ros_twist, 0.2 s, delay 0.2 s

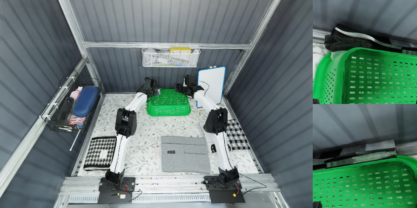R 646 -128 142, 74 18 -65, -4 -95 -31, 89. L 623 100 141, 74 -21 -64, 3 -94 35, 90. Camera -131 90 864, 65 -1 -76, -1 -100 1

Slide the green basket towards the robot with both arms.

right_twist: {linear: {x: 0.002, y: -0.046, z: -0.021}, angular: {x: -0.03, y: 0.05, z: -0.10}}
right_gripper: {position: 0.090}
left_twist: {linear: {x: 0.021, y: -0.003, z: -0.025}, angular: {x: 0.01, y: -0.04, z: 0.02}}
left_gripper: {position: 0.090}
